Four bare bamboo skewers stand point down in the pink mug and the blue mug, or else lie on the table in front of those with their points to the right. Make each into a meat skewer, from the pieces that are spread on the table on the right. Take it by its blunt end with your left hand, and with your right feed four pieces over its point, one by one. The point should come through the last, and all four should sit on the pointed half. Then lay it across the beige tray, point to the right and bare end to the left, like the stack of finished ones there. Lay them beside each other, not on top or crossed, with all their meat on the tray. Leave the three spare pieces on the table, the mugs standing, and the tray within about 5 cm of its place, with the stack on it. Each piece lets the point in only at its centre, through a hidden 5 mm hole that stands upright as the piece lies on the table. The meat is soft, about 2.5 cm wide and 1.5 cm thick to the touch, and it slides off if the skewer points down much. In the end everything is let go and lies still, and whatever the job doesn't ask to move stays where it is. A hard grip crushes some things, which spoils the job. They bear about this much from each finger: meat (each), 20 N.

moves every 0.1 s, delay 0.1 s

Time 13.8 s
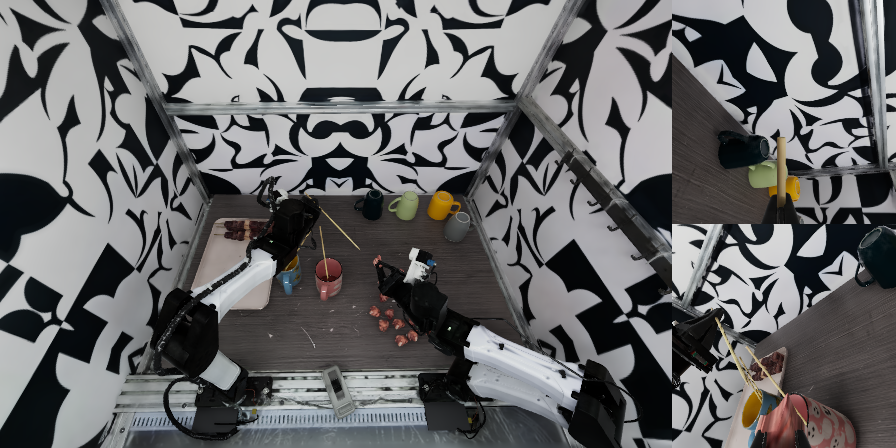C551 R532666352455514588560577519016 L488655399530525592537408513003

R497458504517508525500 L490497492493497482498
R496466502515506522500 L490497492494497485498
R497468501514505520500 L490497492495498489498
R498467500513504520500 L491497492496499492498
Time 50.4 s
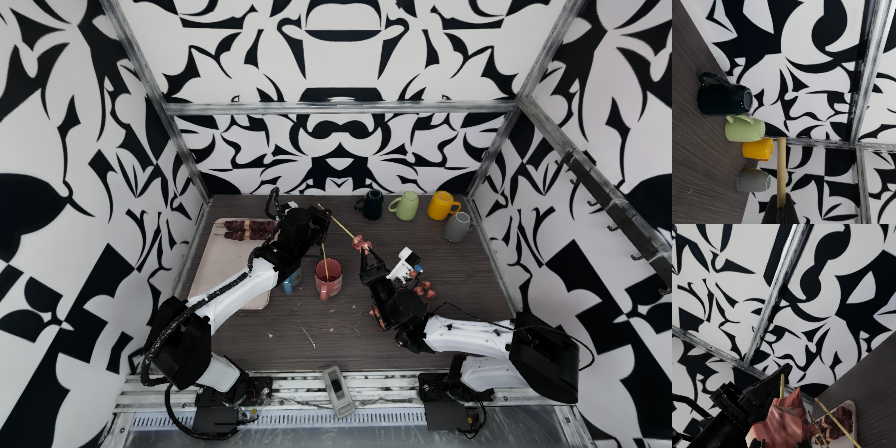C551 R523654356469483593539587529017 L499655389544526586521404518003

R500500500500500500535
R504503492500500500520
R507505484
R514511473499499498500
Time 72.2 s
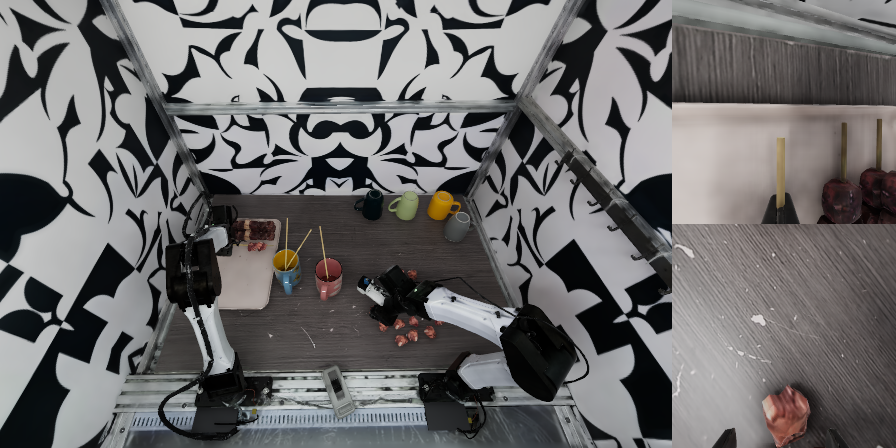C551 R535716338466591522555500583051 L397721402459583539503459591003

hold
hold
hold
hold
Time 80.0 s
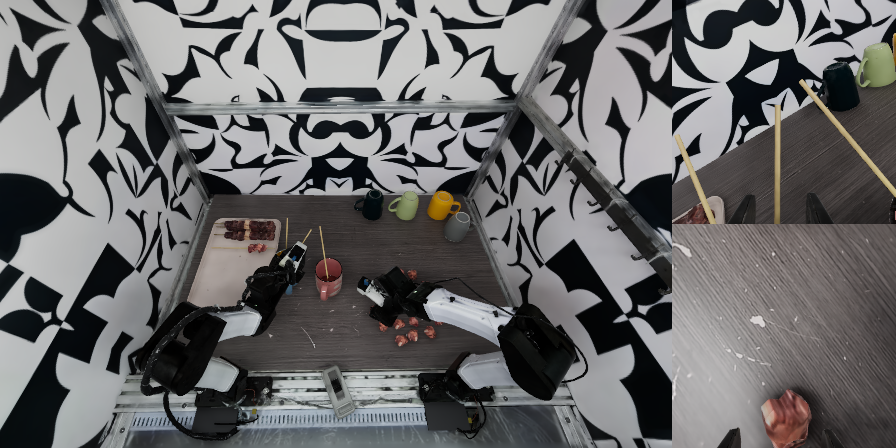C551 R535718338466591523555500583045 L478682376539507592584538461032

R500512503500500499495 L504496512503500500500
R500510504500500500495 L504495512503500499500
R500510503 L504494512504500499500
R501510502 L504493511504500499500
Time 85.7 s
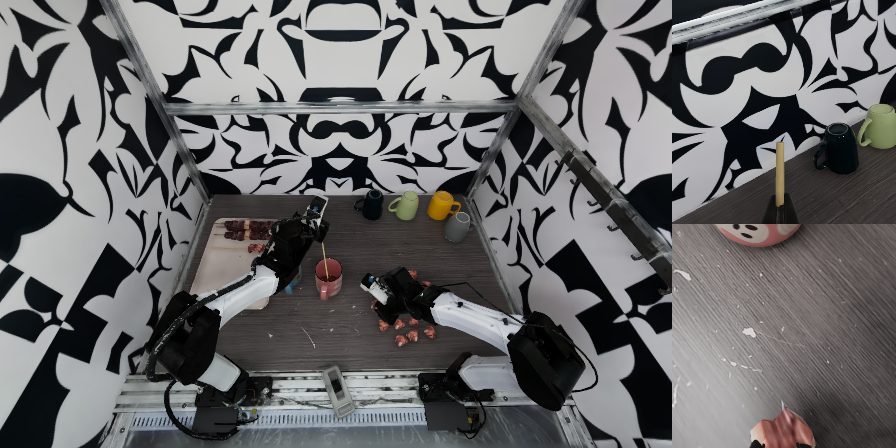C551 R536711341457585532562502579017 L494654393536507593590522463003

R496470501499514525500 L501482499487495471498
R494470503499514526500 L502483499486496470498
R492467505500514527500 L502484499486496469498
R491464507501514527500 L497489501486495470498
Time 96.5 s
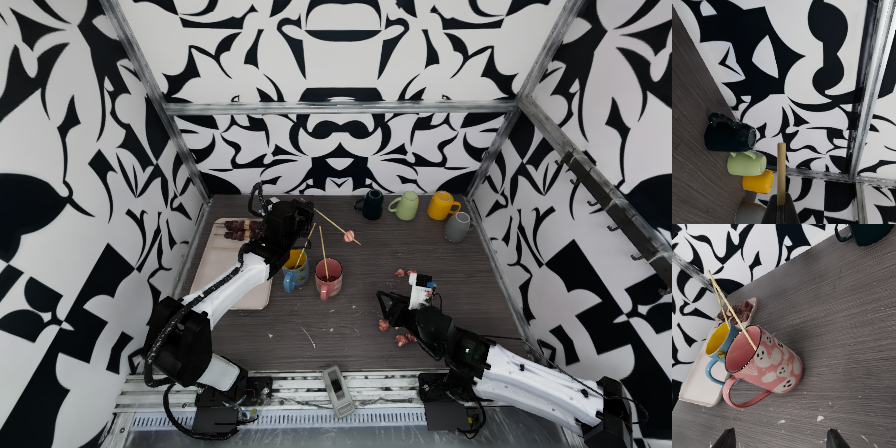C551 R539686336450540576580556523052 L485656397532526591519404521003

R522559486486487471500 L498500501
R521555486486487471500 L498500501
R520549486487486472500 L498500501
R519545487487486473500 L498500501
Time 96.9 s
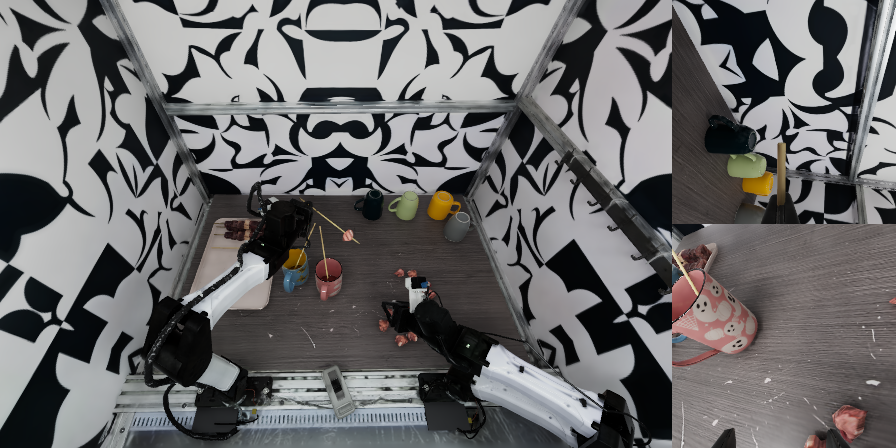C551 R545700334455562565589538526052 L485656397532526591519404521003

R517534489488487474500
R514525491489487476500
R509514494493490483500
R511514495493491483500
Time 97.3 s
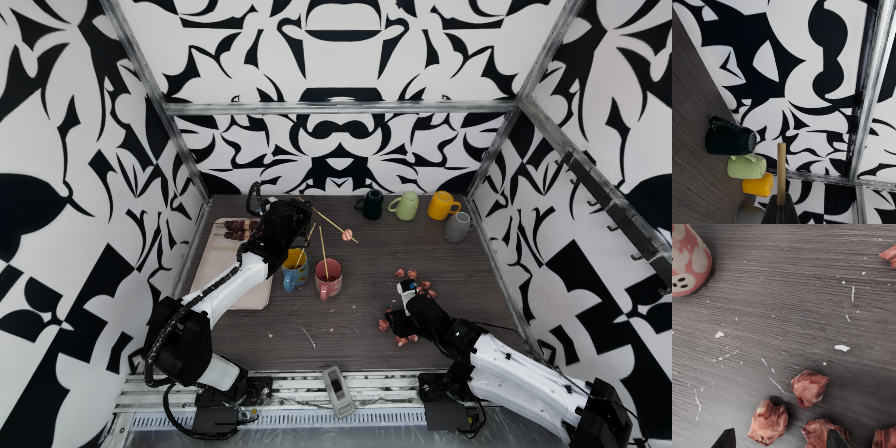C551 R548709332464578552592521532052 L484656397531526591518404521003

R512513494493492483500
R511512496493493484500
R512511495494494485500
R513511495494494486500
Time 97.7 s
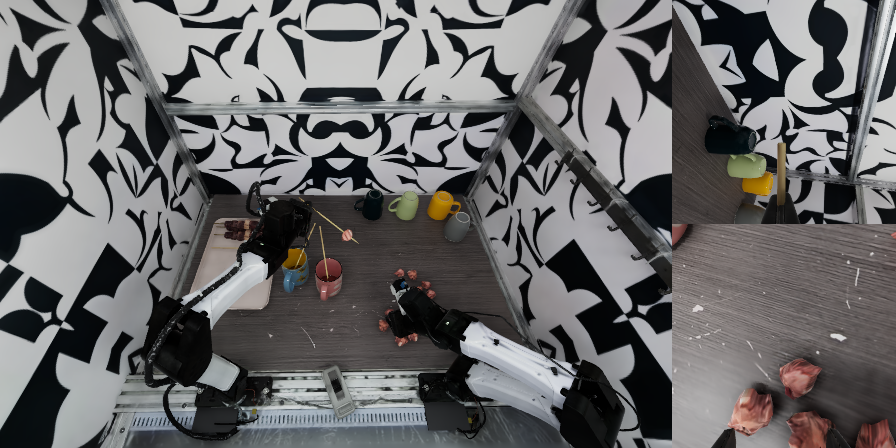C551 R549712331472585544592511538052 L484656397532526591518404521003

R513511495494495486500
R514511496495497488500
R515511496497498490500
R514509496498499493500
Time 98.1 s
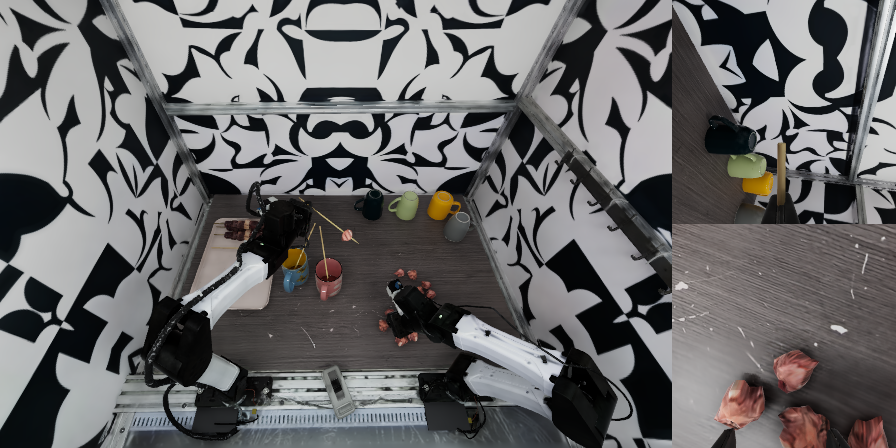C551 R550714330478590538590504543052 L484656397532526591519404521003

R513507497499500494500
R512507497499501494500
R512507496498501495500
R512507496498501495500
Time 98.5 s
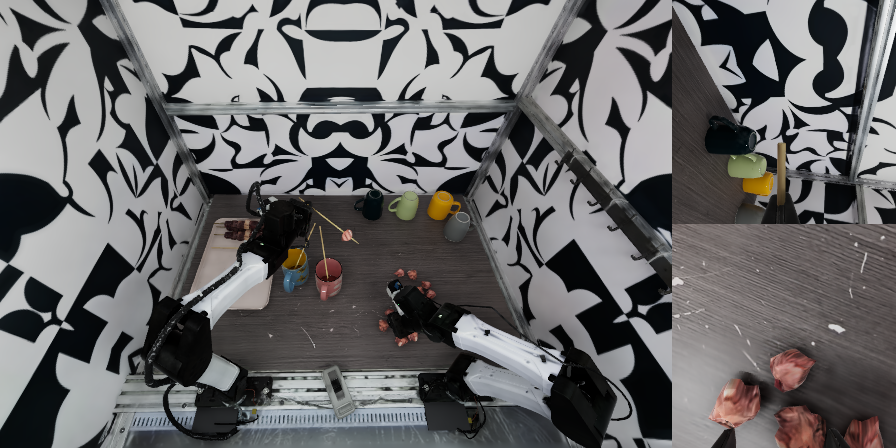C551 R550714331479590538590503544052 L484656397532526591519404521003

R512507496498501495500
R510507496498501495500
R508506496499500496500
R506505497
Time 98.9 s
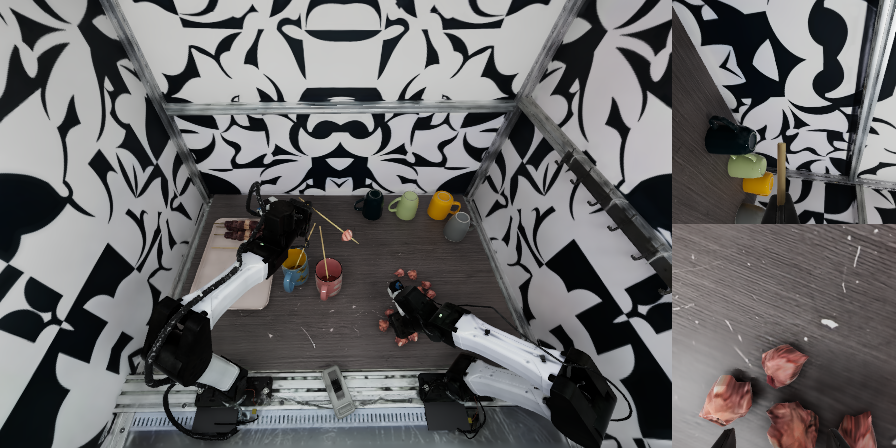C551 R552715330482591537590500543052 L484656397532526591519404521003

R504504497
R502503498
R501502499
hold
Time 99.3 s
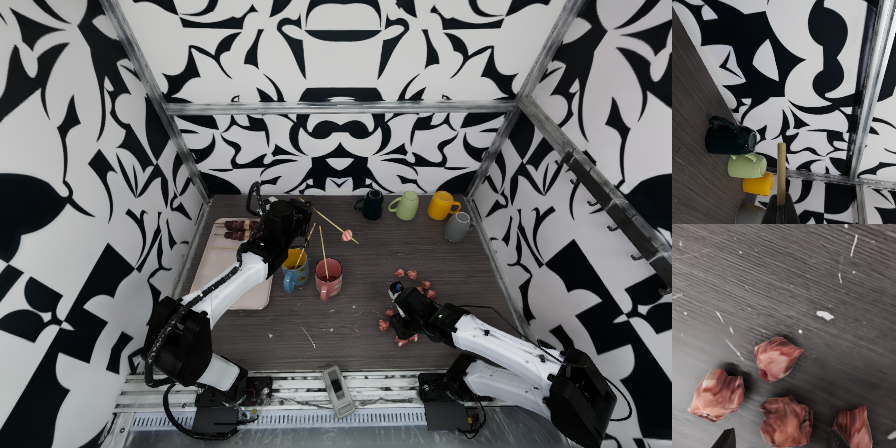C551 R553716330483591537590499544052 L484656397532526591519404521003

hold
hold
R499499501
R499499501
hold
R499499501
R499499501
hold
hold
R498499501
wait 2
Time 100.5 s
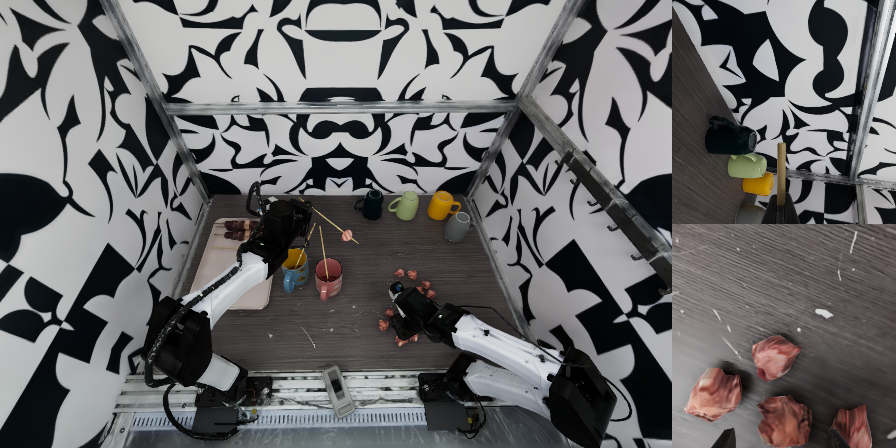C551 R554716330483592537590499544052 L484656397532526591519404521003

hold
hold
R500504499500500501495
R501509499500500500495
R501513498499500500495
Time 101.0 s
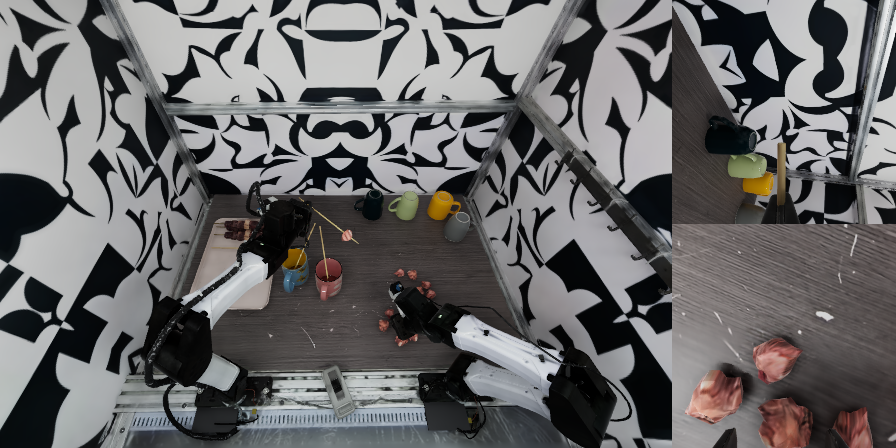C551 R554717330483591537590499544049 L484656397532526591519404521003

R501514499500500500495
R500514501500500501495
R500514501500500500495
R499511501500500501495
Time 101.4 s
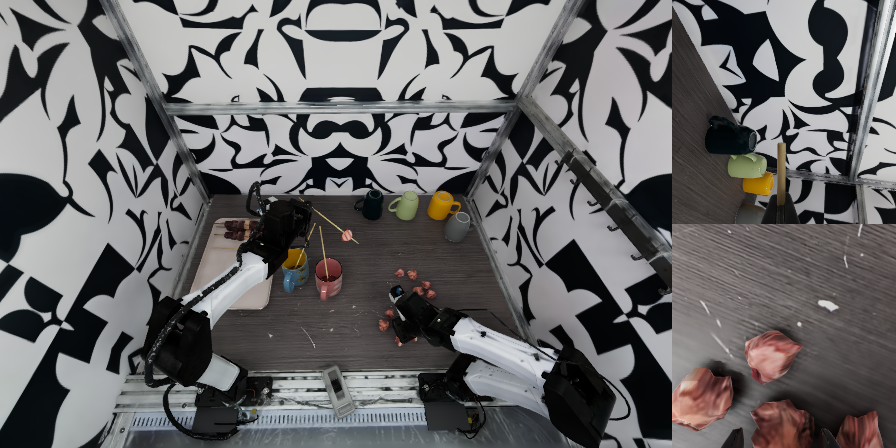C551 R555722329483591537590499543042 L484656397532526591519404521003

R497508501500500501495
R498505501500500501495
R498503501499500500495
R499502500499500500495
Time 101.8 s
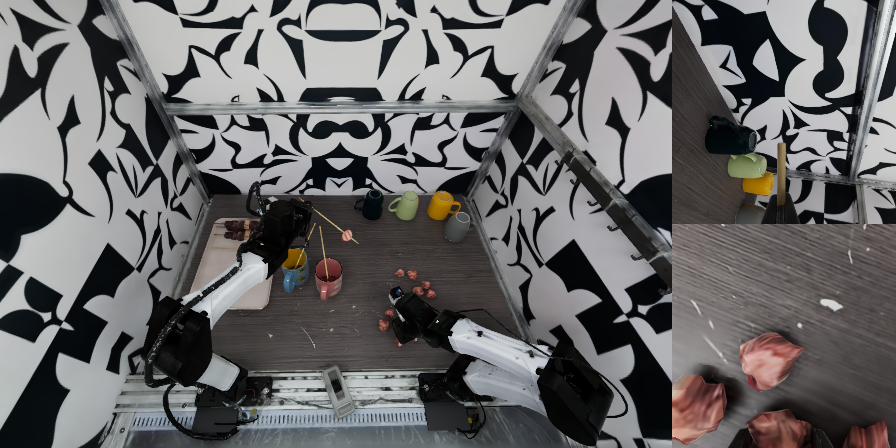C551 R554723329483591538590499543035 L484656397532526591519404521003

R500502499499500500495
R499502499499500500495
R499502499499500500495
R500502499499500500495
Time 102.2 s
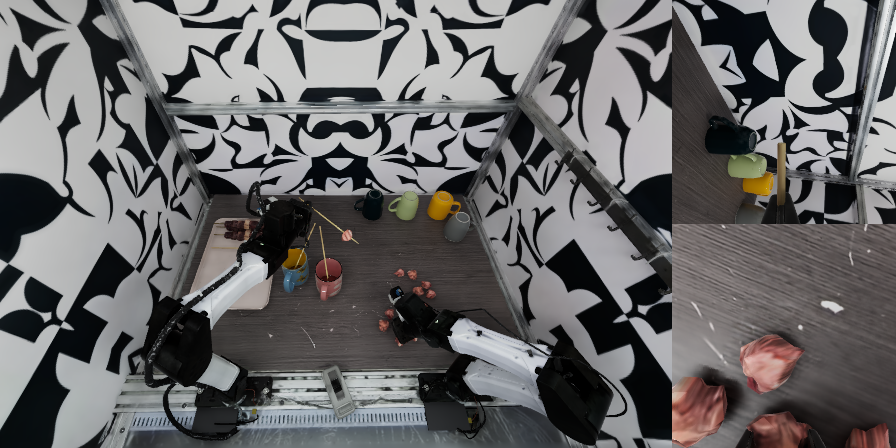C551 R554723330483591538590499543029 L484656397532526591519404521003

R500502499499500500495
R500501499499500500495
R500501499499500500495
R500493500500500500495
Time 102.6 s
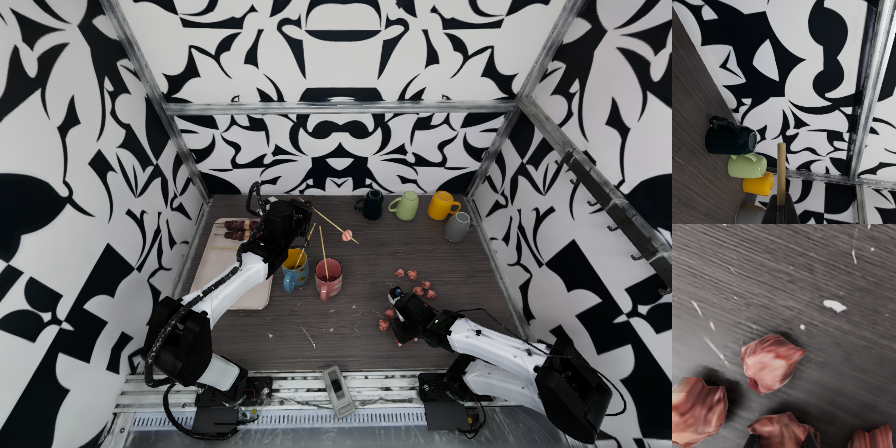C551 R554724329483591537590500543021 L484656397532526591519404521003

R499484501500501501495
R497471504502503505495
R493458508505504509495
R489451511508507515495
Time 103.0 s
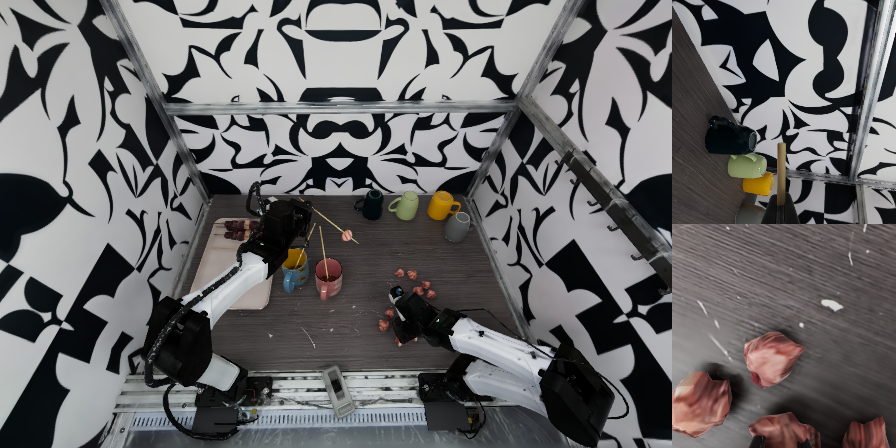C551 R553718330480590539591502542017 L484656397532526591519404521003

R488451511509509519495
R488453511508510521508
R486452513509511522500
R483450516510511523500
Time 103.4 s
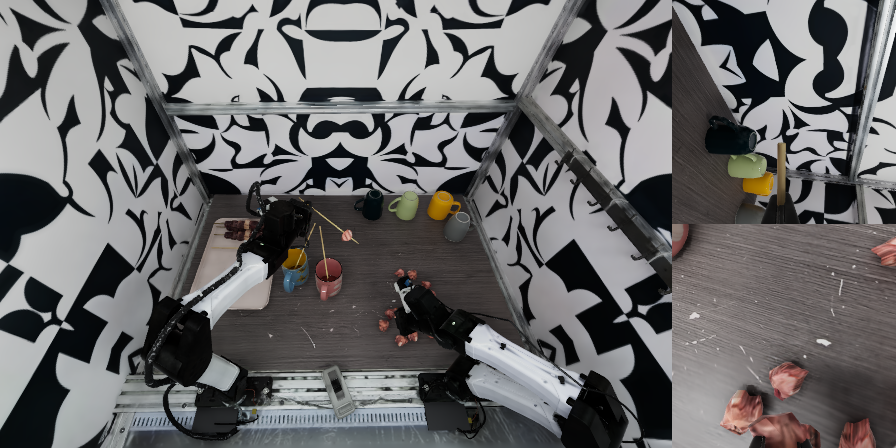C551 R551708333470582548592513536017 L484656397532526591519404521003

R481447518511511525500
R479444521513511527500
R477440522514511528500
R476437524515511529500
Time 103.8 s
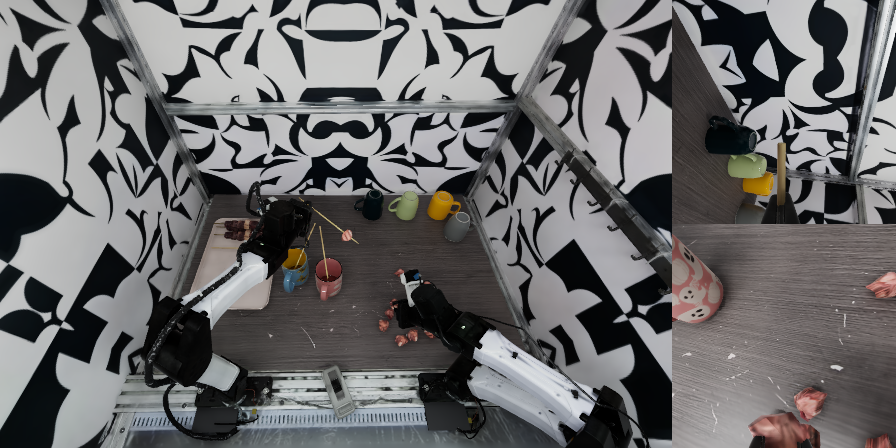C551 R548698336461572558592528528017 L484656397532526591519404521003

R475435524516511529500
R476432525517512530500
R477430525518513530500
R477428526519514531500
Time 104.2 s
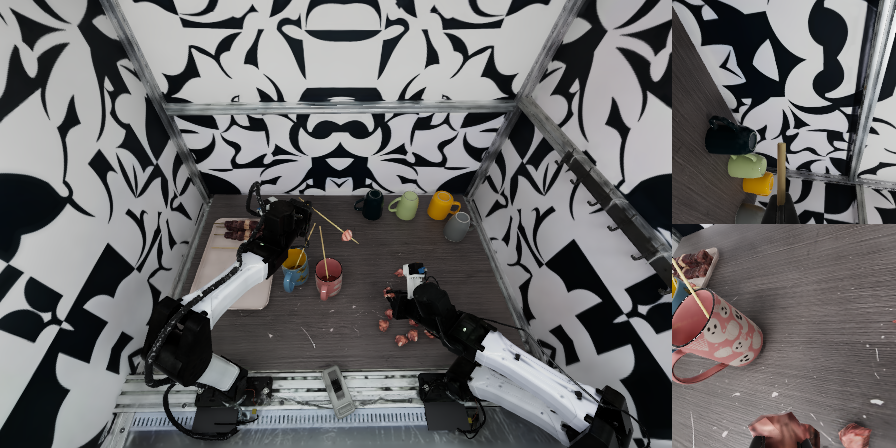C551 R541688341453557567586545523017 L484656397532526591519404521003

R478428526519514531500
R479430525518514532500
R481430524519514532500
R483433521519514533500
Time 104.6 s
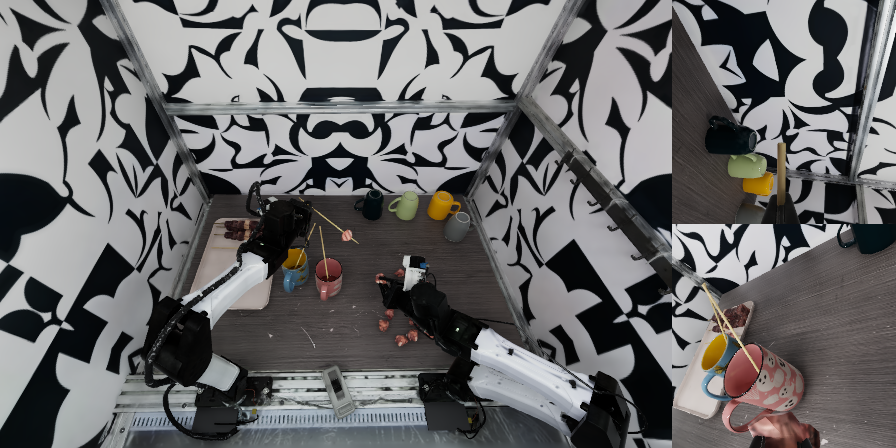C551 R534676347450535579576562521017 L484656397532526591519404521003

R485437518519514533500
R488443515518515534500
R491450513517515533500
R494456510517515532500
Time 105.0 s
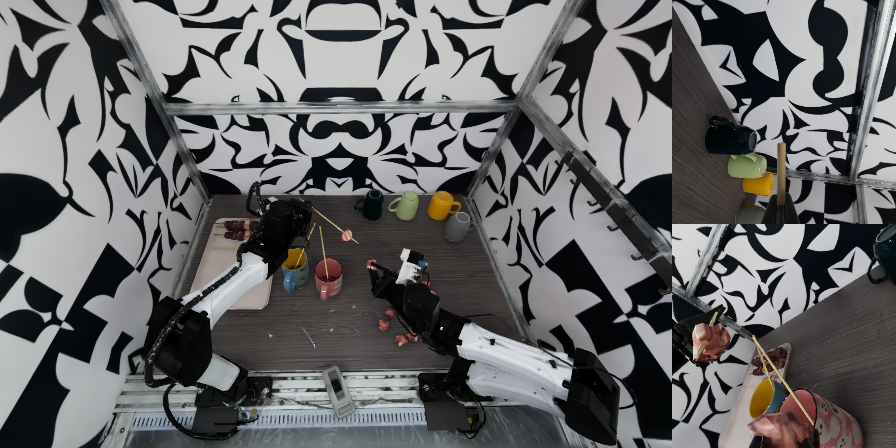C551 R528667352453514587564574522017 L484656397532526591519404521003

R497457509517514533500
R500460506515512529500
R502462504513510526500
R504465501510507521500
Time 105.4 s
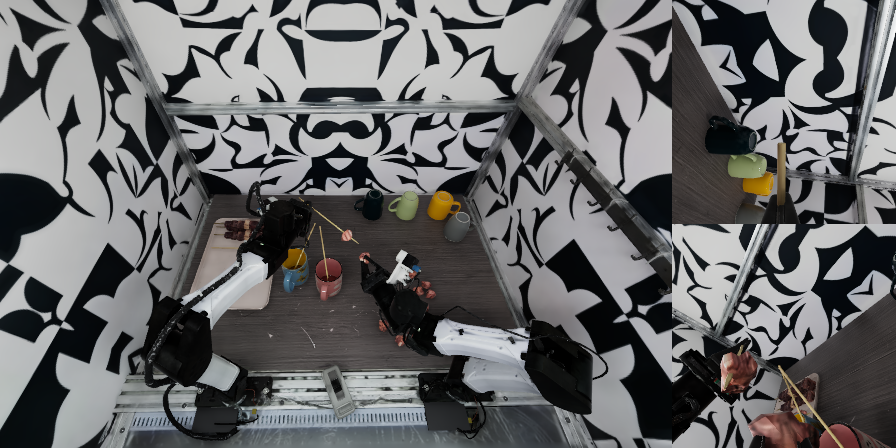C551 R523663355461496592551582525017 L484656397532526591519404521003

R502470500508505516500
R499475499506503512500
R497479499504502509500
R498480499504501508500
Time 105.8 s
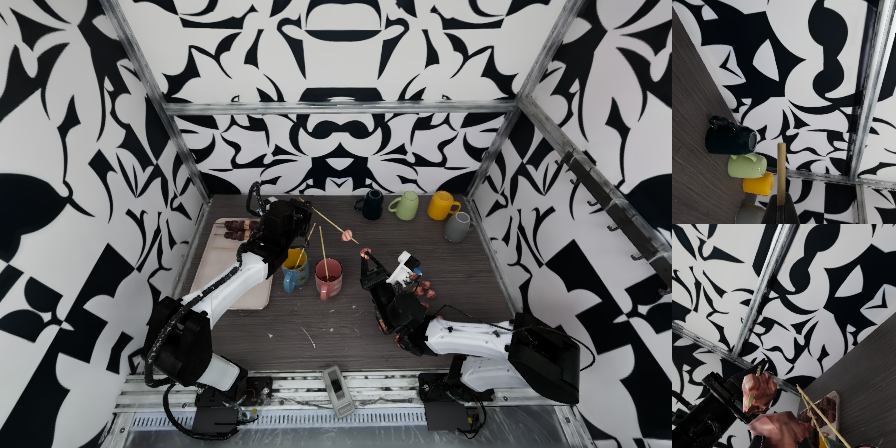C551 R524659356467488594544586527017 L484656397532526591519404521003

R499479500504501507500
R499480499503501507500
R499482500503501506500
R498483500503501505500
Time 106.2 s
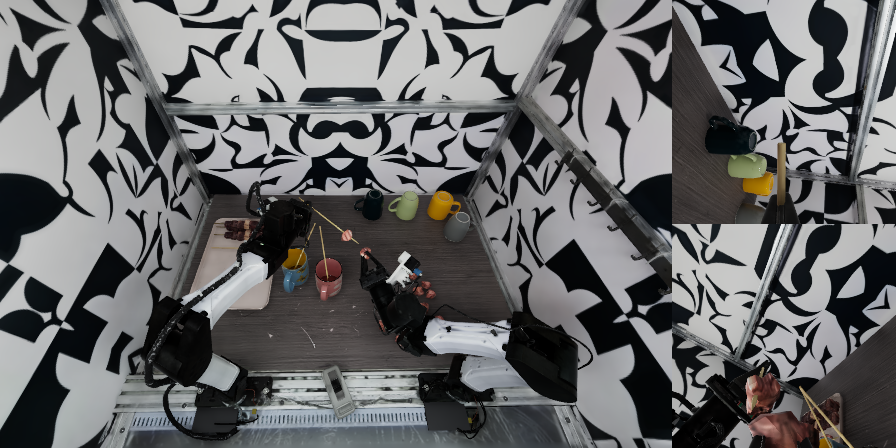C551 R524658356468486594542586527017 L484656397532526591519404521003

R498486499502500505500
R499492499
R500497499
hold
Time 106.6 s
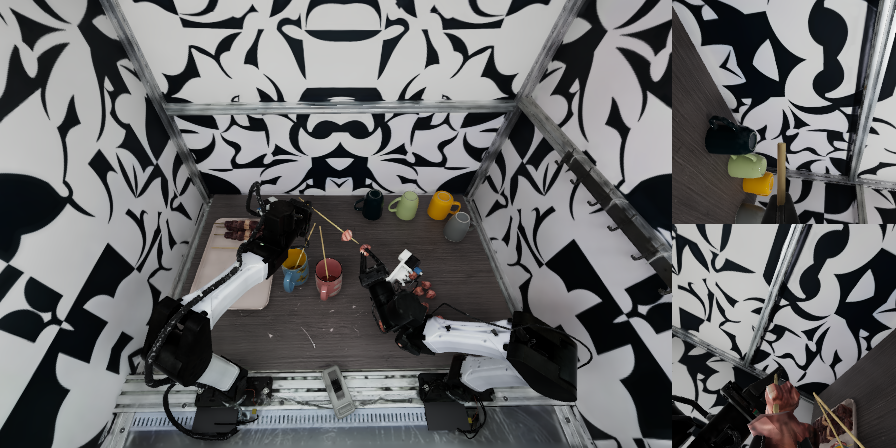C551 R523655355469483593539588529017 L484656397532526591519404521003

hold
L504500498
L507500497500501500498
L512500495500502500498
L514500494500503500498
L519500491500504500498
L520500490500505500498
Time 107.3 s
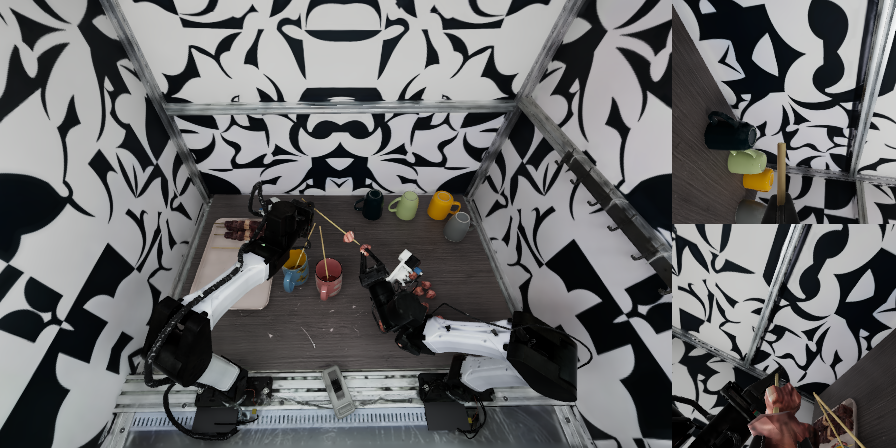C551 R523655355469483593538588529017 L487656396534526590519404520003

L522500489500505500498
L521500489500505500498
L519500490500505500498
L512500493
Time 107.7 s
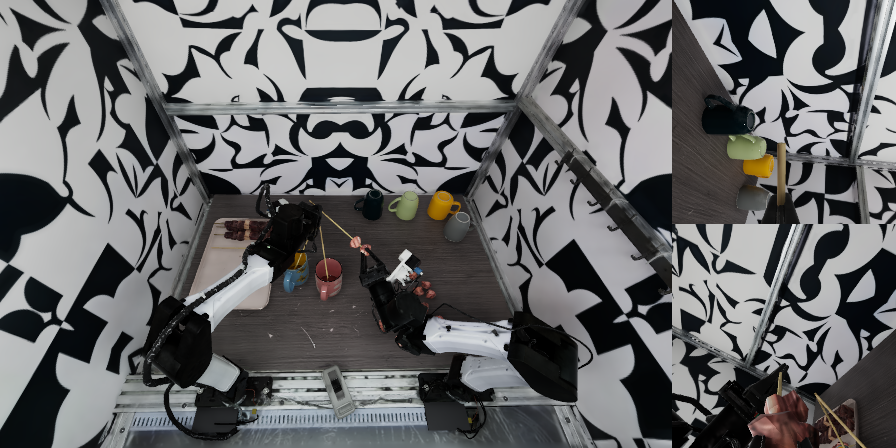C551 R523654355469482593538588529017 L493656393539526589520404519003

L511500494
L511500494500502500498
L512500493500503500498
L511500494
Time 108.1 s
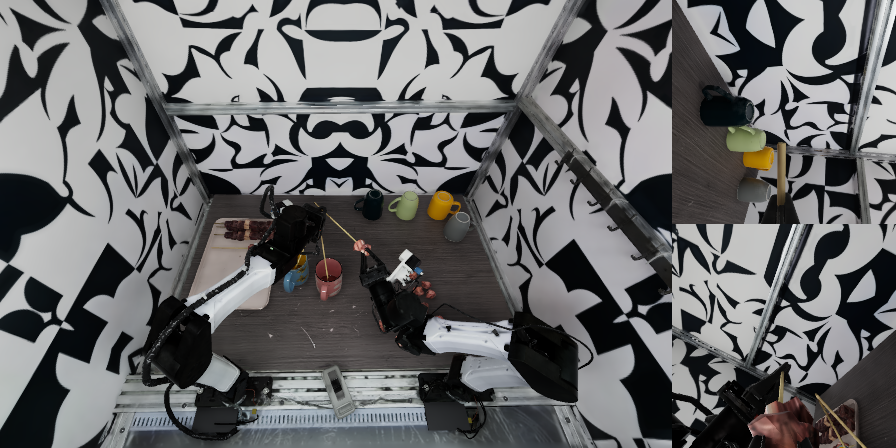C551 R523654355469482593538588529017 L496656391541526587521404519003

L510500494500502500498
L511500493500503500498
L509500495
L506500496
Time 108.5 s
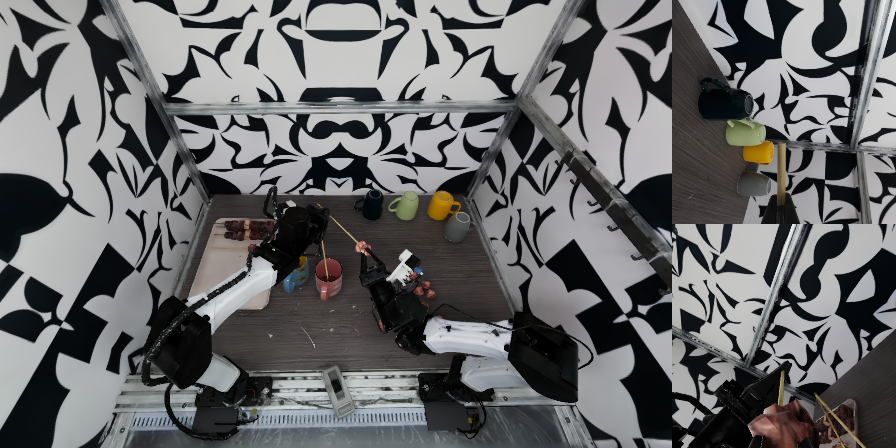C551 R523654355469483593538588529017 L498656390543526587521404518003

L505500497
L505500497
L505500497
L505500497
L504500498
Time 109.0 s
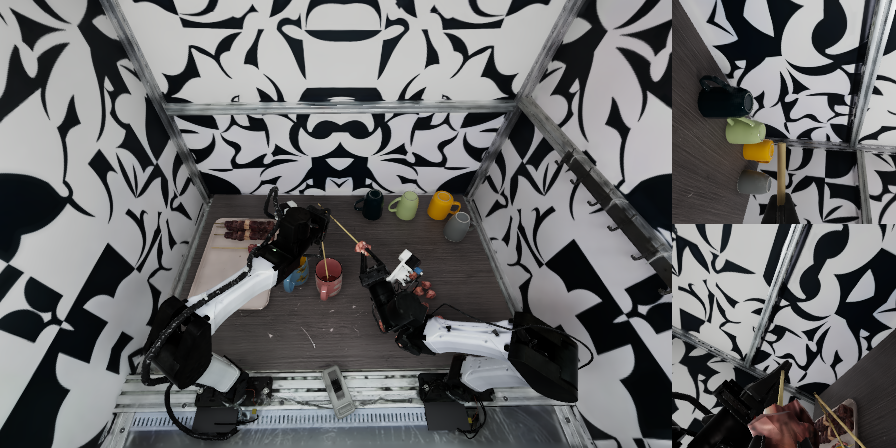C551 R523654355469483593538588529017 L499656389544526586521404518003

L502500499
hold
hold
hold
R500500500500500500535
